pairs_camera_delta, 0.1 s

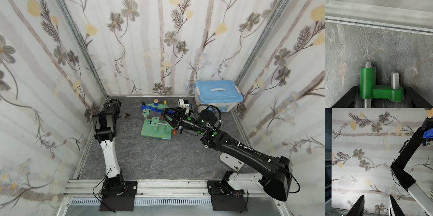R 11 22 612, -92 -37 14, -12 59 80, 33. L -416 133 1028, -52 60 61, -14 -76 63, 68. Camera 897, 0 -63 -78

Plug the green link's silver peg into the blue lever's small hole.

R: position x=+0 y=+0 z=+0 grip=-1 | L: position x=+0 y=+0 z=+0 rotation rx=+0.1 ry=+0.0 rz=+0.0 grip=-3
